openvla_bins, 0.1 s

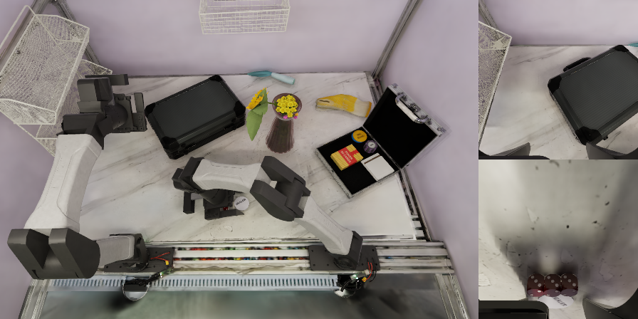R 5 140 919, 35 43 83, -5 -88 47, 73. L -311 -102 813, -1 -33 94, 100 -3 0, 74. Camera 887, -2 -48 -88

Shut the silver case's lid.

128 126 125 128 128 128 255 128 128 128 128 128 128 255
